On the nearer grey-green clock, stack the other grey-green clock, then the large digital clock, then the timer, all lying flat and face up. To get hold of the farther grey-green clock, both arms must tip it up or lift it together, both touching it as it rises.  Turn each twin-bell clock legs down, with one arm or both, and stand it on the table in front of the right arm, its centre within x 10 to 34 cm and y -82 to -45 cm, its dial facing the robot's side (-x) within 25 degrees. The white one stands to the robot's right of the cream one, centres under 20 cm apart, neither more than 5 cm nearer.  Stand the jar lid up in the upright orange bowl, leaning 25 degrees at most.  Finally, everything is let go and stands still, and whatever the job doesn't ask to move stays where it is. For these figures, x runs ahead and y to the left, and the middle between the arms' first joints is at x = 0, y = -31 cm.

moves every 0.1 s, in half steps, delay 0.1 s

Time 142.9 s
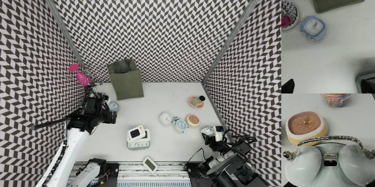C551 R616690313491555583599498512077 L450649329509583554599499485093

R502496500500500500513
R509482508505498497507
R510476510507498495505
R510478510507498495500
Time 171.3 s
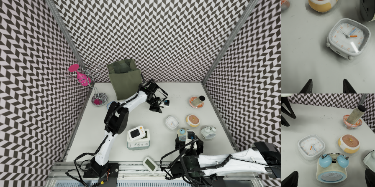C551 R567663300519540590597480488092 L538677351565575486468510406047

L452448527509474496540
L471468523509480498523
L476486518504482501507
L477496516504484503500
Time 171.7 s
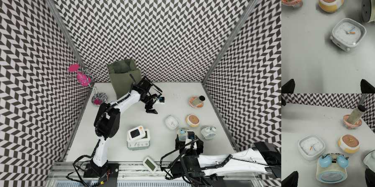C551 R567663300519540590597480488092 L531669353568573494478513403092

L473492515504484503500
L474484519506484503500
L476480520506484501500
L478482518506486501500
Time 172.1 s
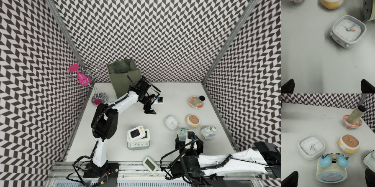C551 R567663300519540590597480488092 L528669353568574496482512402092

L477488516504486503500
L478490516504488503500
L483492515504488503500
L487492514506490503500
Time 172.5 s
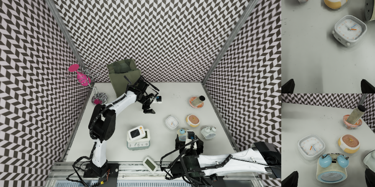C551 R567663300519540590597480488092 L525667353568573499486512402092

L491494515506492503500
L493494515506494503500
L493494515504494503500
L493494515504494503500
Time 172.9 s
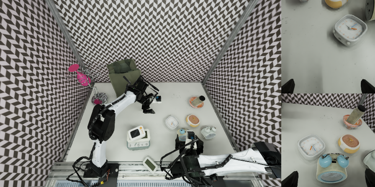C551 R567663300519540590597480488092 L525667353568574500487512402092

L493494513504494501500
L496492511504496501500
L498492508
L501494504
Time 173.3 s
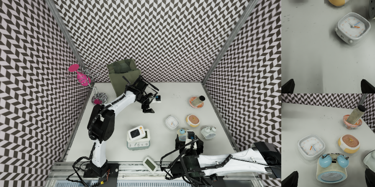C551 R567663300519540590597480488092 L524667354567574502489513401092

L502494502
L504494503
L504494501
L502494500
L502496500
hold
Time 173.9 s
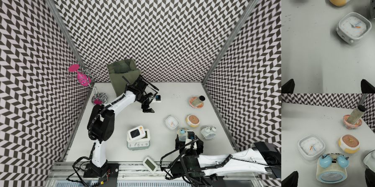C551 R567663300519540590597480488092 L524667355567574503489513401092

hold
hold
hold
hold
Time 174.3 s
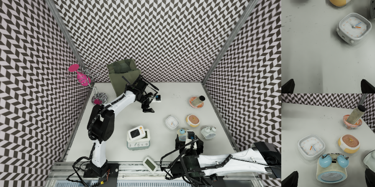C551 R567663300519540590597480488092 L524667355567574503489514402092

hold
hold
hold
hold
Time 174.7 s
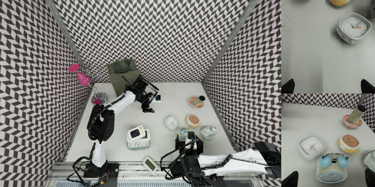C551 R567663300519540590597480488092 L524667355567574503489514402092

hold
hold
hold
hold
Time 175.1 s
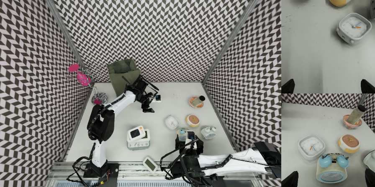C551 R567663300519540590597480488092 L524667355567574503489514402092

done
